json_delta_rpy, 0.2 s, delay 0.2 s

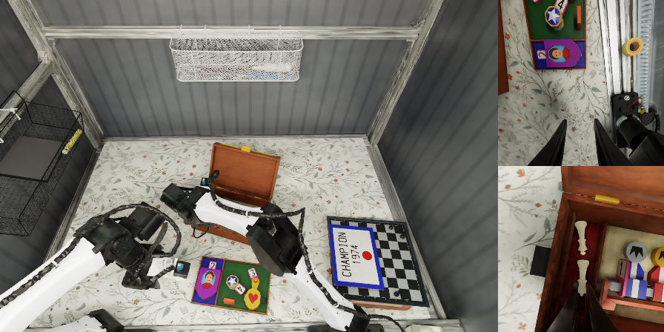R 364 87 32, 47 -7 -88, -14 -99 0, 12. L 127 181 133, -4 -20 -98, -99 17 1, 39. Camera -122 -49 882, 63 -1 -77, -2 -100 0

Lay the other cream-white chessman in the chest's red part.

{"right": {"position": {"x": 0.2, "y": 0.5, "z": -0.2}, "grip": 0.09}, "left": {"grip": 0.40}}
